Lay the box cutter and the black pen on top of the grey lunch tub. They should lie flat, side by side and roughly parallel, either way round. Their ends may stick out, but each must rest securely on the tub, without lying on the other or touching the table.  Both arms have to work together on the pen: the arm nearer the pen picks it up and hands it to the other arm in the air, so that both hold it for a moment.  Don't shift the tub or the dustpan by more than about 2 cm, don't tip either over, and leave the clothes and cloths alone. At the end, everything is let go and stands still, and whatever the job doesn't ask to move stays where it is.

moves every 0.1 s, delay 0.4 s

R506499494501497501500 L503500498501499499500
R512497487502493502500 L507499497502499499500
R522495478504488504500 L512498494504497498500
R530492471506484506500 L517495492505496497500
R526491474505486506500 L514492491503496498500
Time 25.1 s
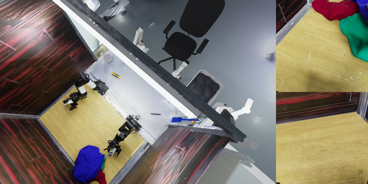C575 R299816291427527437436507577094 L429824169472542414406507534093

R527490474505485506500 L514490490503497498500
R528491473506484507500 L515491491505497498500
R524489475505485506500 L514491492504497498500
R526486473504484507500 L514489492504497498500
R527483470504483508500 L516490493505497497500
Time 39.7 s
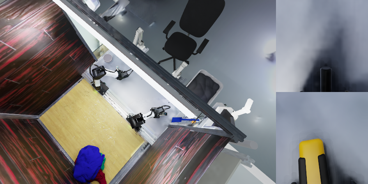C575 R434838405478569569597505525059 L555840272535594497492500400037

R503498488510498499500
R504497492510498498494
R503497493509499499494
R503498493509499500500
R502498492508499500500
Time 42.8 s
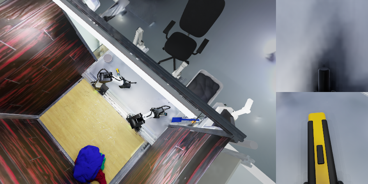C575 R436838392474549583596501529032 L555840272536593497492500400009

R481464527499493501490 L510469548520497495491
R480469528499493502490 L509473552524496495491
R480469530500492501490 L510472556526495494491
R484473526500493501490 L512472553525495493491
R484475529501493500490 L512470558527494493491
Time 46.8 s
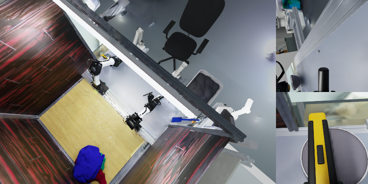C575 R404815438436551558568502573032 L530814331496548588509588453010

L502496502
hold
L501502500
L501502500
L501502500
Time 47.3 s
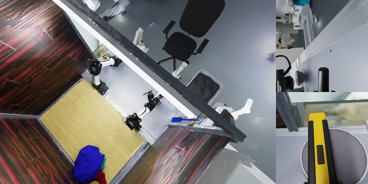C575 R404815438436551558568501573032 L529807334494541591516591461010

L501502500
L501502500
L501502499
L501503499
L501503499
L501503499
R500505499500501500490 L501502500
R499509499500502500490 L501502499
R499512499500503500490 L501503499
R498515498500504501490 L501502499
R499515498500504501490 L500502500
R500513499500504500490 L500502500
R500510500501504500490 L501502500
R500509500501503500490 L501502499
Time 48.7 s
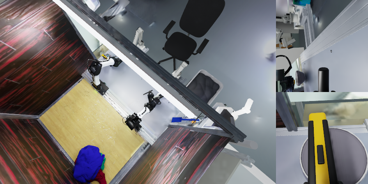C575 R404816438437551559569501572032 L529807334494540591517591461010

R500507500 L500502500
R500507500
R499506499500502500517
R498506498500502501517
R498506498500501501516
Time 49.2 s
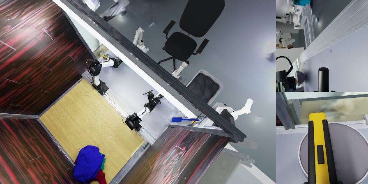C575 R404819438439551561571501570032 L529807334494540591517591461010

R499506498
R499506498
R499505498
R498503499
R501499498
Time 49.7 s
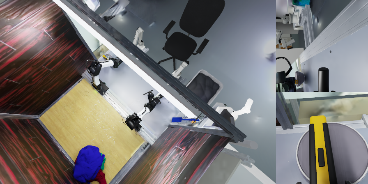C575 R404819438440551562572500569048 L530807334495541591517590461010

R503495496
R507489492
R510483489
R514477488500500500500
R515474487
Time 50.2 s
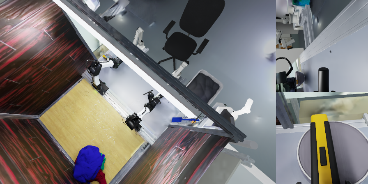C575 R404820438440551562572501569048 L530807334495541591517590461010

R523477486500504499500
R531481485500508498500
R533486486499510498500
R537488488499512497500
R540490490499513496500
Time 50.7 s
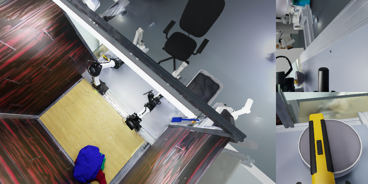C575 R409815434441550563574502567048 L529807334495541591517590461010

R543492489499515496500
R547492488499516495500
R549492488499516494500
R550492488499516494500
R551493485499517494494
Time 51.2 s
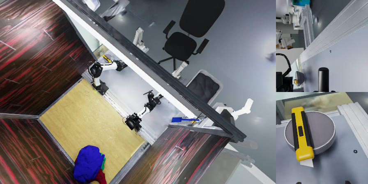C575 R422813429452550572584502554048 L529807334495541591517590461009

R550494483498517494494
R551495481498518494500
R550494479498517494500
R551493477498518494500
R551493476498518494500
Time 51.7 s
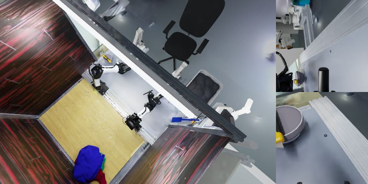C575 R439811423470550581594500535044 L529807334495541591517590461009

R539495483497513494500
R538494482497513494494
R540493478497514494494
R545493473497516494500
R538493477497514494500
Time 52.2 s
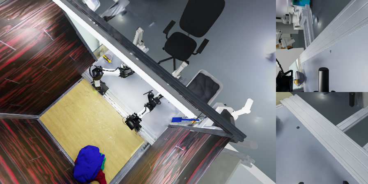C575 R454810414489550586599499513043 L529807334495541591517590461009

R538494476497514495500
R538494473497515495500
R542493468498517495500
R537494473497514495500
R536495471497514495500
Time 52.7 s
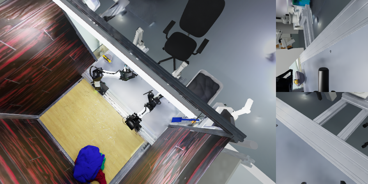C575 R465808405504549587600497497037 L529807334495541591517590461009

R537495469498515496500
R540496463498517496500
R535498469497514496500
R534499468497514496500
R534499466498515497500
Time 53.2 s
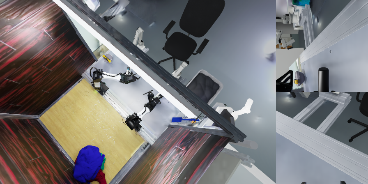C575 R474806395518548586598497481037 L529807334495541591517590461009

R536499460498517497500
R532499466498514497500
R531499464498515497500
R531497462498515496500
R533496456498517496500
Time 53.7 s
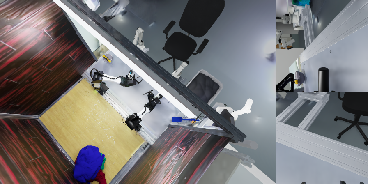C575 R482805384532546583594498465037 L529807334495541591517590461009

R528498463497514496500
R527498460498515496500
R527496458498515496500
R528496453498517496500
R525497461498514497500
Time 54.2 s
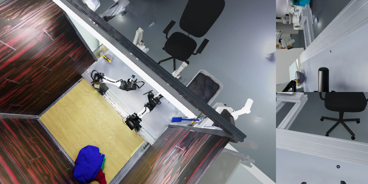C575 R489805371545544577586500450037 L529807334495541591517590461009

R524496459498515496500
R524494457498515496500
R524493450498517495500
R522495458497514496500
R520494456498515495500
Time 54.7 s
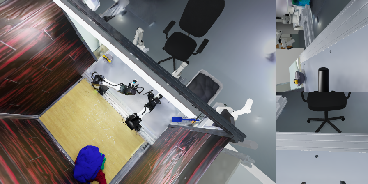C575 R493805357557542570577502437037 L529807334495541591517590461009

R520492454498515495500
R519491450498516495500
R517494456497514496500
R516493460497513495500
R516492465497512495500
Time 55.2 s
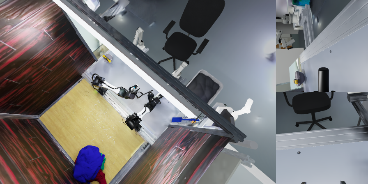C575 R496804344567540563567504426037 L529807334495541591517590461009

R516491467497511495500
R515493469496510495500
R514494470496510496500
R513493473495509496500
R513492476495508495500
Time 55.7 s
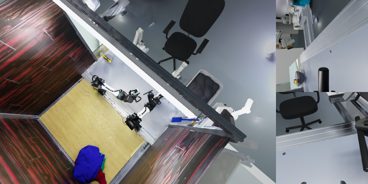C575 R497803332574537555557506418037 L529807334495541591517590461009

R513492476495508495500
R513493476495508495500
R513494475495508496500
R513495478495507496500
R513495482495506496500
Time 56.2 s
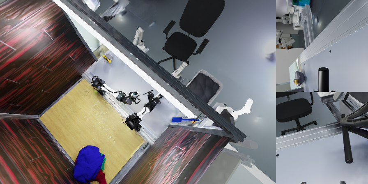C575 R498803327578536551553508415037 L529807334495541591517590461009

R513494484494506496500
R512493485494505496500
R512493485494505496500
R512493485494505496500
R510494487494504496500
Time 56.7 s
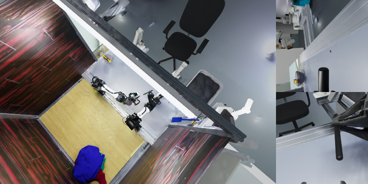C575 R498803324579536549550508414037 L529807334495541591517590461009

R506497491496503497500
R503499495498502499500
R502500498
hold
hold
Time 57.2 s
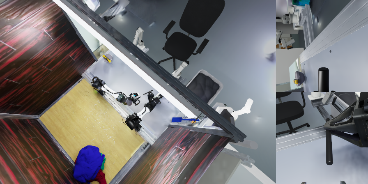C575 R500801321582535545547503412037 L529807334495541591517590461009

hold
hold
R507502505
R515504508
R521506510500501500500
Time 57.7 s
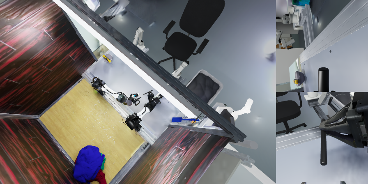C575 R501801320583535543546502411037 L529807334495541591517590461009

R523507513
R520505513
R516501508
R512500505500502500500
R511500505
R510501507
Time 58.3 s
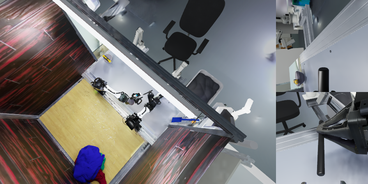C575 R507804322583536543546502411037 L529807334495541591517590461009

R510502508
R509502507501501500500
R509501506
R508500505
R507499505
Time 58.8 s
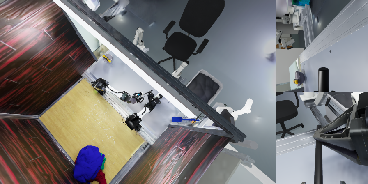C575 R511804323583536542544501410037 L529807334495541591517590461009

R504498505500500499463
R503498505500500499463
R503498503500500499485
R503498499499502499491 L498499500
R503498499499502499491 L498499500
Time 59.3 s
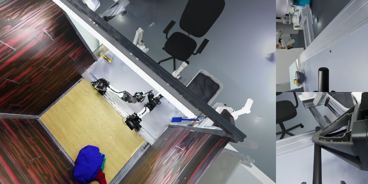C575 R513805324583536542544502410027 L529807334495541591517590461009

R503498499499502499491
R503498499
R502498500
R502498500 L498499500
R502498500 L498499500
R501498500 L497499500
R501498500 L497499500
R501498499 L497499500
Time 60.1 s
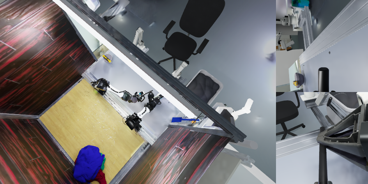C575 R514805325583536542544503410010 L530807334496541591516590460010

L497500500
L497500500
L497500500
L497500500
L497500500
L497500501
L497500501500499500531
L497500501500499501531
L498500500500500501523
R495505505503497503492 L509500499499504499500
R493507506503496504492 L512500498499506498500
R493507507503496504492 L512500499499506498500
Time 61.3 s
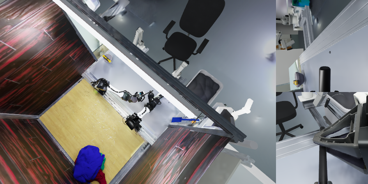C575 R515804324585535539542500409010 L529807334493540591517591461027

R489507509503496504492 L511498496499506498500
R486505511503497503492 L510497493499505498500
R478503519502497503492 L508493487500504499518
R472498526500496502492 L506490482500503499518
R476488537498492499492 L503490481500501499528
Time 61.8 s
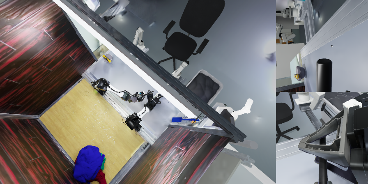C575 R516804324586534538541499409010 L527807335490540591517591461039

R484483544496488497492 L499491483500499499519
R488488548495485497492 L496494485500498500510
R487497550494483500492 L496493485500498501519
R485502550494482501492 L496492485501498501519
R485502547495482501492 L496492485501498501510
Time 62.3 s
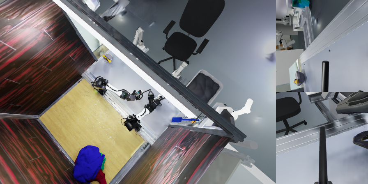C575 R508808332582538543545504411010 L531805330496541591516590460070

R484499547495482500492 L495493490501497500500
R483496547495481500492 L495495495501497500500
R483494546495481499492 L495496498501497500500
R482492546496481499492 L496496499
R482488545496480497492 L497495499
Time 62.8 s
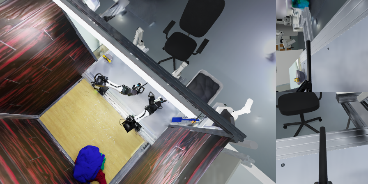C575 R506809350572542556562499421010 L531803324497542591516590459093

R482487543497481497492 L498495500
R480487543497480497492 L499495500
R478488544498480497492 L499496500
R477488542498480497492 L500497500
R474489542499480498492 L501497500
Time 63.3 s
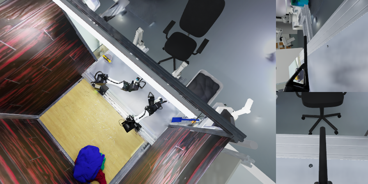C575 R501811368557547568578497437010 L530803323495542591516590459093

R472489542499480498492 L501498500
R472489540499481498492
R470489540500480498492
R468488539500480498492
R468487537501480498492
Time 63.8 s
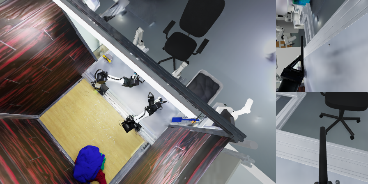C575 R494811384541549577590494456010 L530803323494541591517590461093

R465490536501480499492 L501498501
R463491536502480500492
R463493534502481501492 L501498501
R460494533503480502492
R459495532503480503492
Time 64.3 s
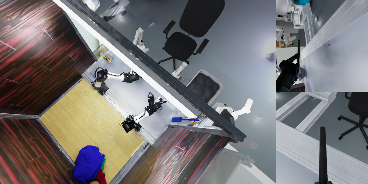C575 R485811400523550583597492478010 L530803323494541591516590461093

R458497530503480504492
R456499529503481505492
R454501528503481506492
R453503526503481507492
R452502525503481508492
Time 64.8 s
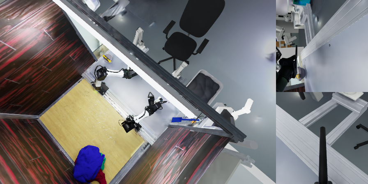C575 R474810413504551586600491501010 L530802323494541591517590461093

R451501524503481509492
R452501522503481509492
R450499520504481509492
R449499519504481510492
R449498517504482510492
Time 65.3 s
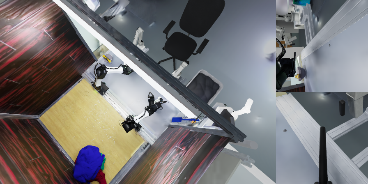C575 R459811425484550585597491524010 L530802323494541591517590461093

R449496516504483511492
R448495514504483511492
R450495512503484511492
R450496512503484512492
R449496511503484512492
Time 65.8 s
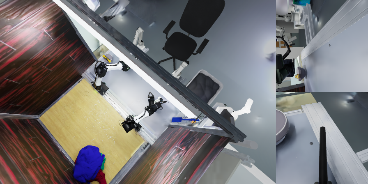C575 R443811434463547580589493545010 L530802323494541591517590461093

R450496510503485513492
R463496505502490512492
R469498506501492511492
R474500506500494510492
R475503507500495510492
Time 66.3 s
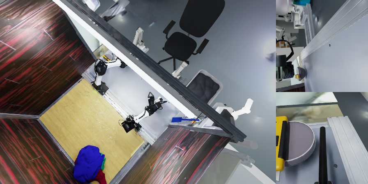C575 R427811441444543571577495563010 L530802323494541591517590461093

R475503508499495510492
R479503506499496509492
R483504503499498509492
R485504502498499509492
R486504502498500509492
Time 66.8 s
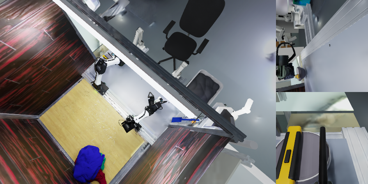C575 R417812445436540566570495571010 L530802323494541591517590461093

R485505501497500510492
R484505501497500510492
R485504500497500510492
R487503498497500510492
R490501497497500509492
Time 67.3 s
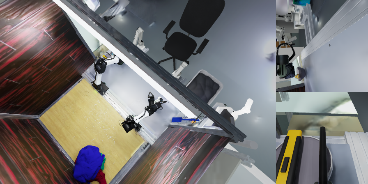C575 R414813448434539564567493574010 L530802323494541591517590461093

R490500496497500509492
R490500495497500510492
R490500495497500509492
R491501495497500509492
R492502496497500507492
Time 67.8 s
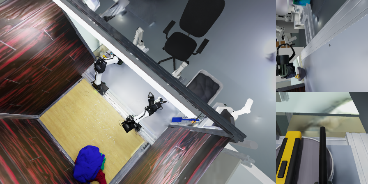C575 R412814450434539564567494574010 L530802323494541591517590461093

R495502497498500505492
R497501498498500503492
hold
hold
hold
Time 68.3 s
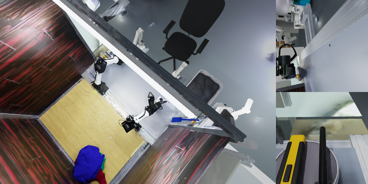C575 R411814449431535563567499574010 L530802323494541591517590461093

hold
hold
R502505501
R502509500
R502513500
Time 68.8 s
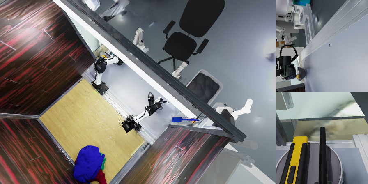C575 R410815448430535563567502574010 L530802323494541591517590461093

R503515500
R503514501502500497492
R504513501503500497492
R504510501503500497492
R504508501503500497492
R504506501503500497492
R503505500503500497492
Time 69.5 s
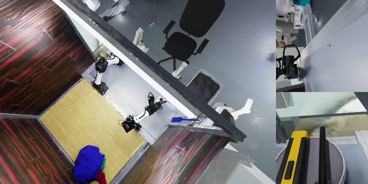C575 R409819448430534562567505574010 L530802323494541591517590461093

R503503500502500497514
R503503500502500497512
R503502501502500497510
R504502500502500497500
R503502500502500498500
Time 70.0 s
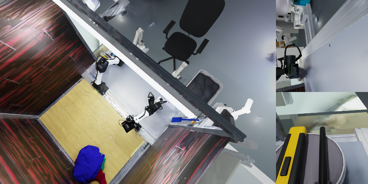C575 R410821448430535562567504574010 L530802323494541591517590461093

R502502500
R502498499
R503495497
R506488495
R508482492
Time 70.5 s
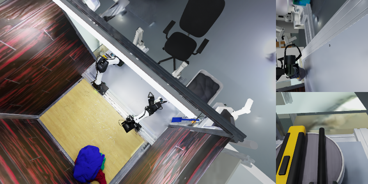C575 R410821449430535563567502574021 L530802323494541591517590461093

R512476491
R512474490
R512473488499501500520
R511474485498501501520
R512474484498501501530
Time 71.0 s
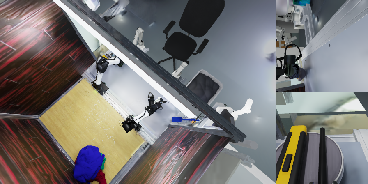C575 R411819447430534563567501574021 L530802323494541591517590461093

R513471483498501500520
R513472483498501500511
R512473482
R506480486497500500500
R501488490496499500500
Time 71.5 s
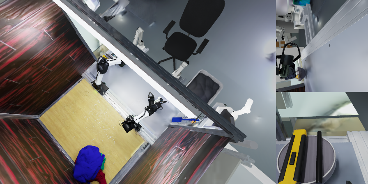C575 R417812444432533565569500573054 L530802323494541591517590461093

R497495492495498501500
R497496494496498500500
R498496495496498500500
R498497496496499499500
R499498496496499499500
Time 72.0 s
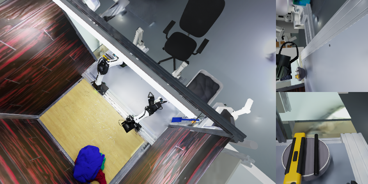C575 R422805440433532567571499571060 L530802323494541591517590461093

R499499497
R499498498
R500497500
R500497500
R501497500
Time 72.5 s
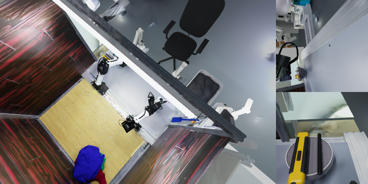C575 R421805439432534565570500572060 L530802323494541591517590461093

R500497500
R500497501
R500497501
R500497500
R501497500
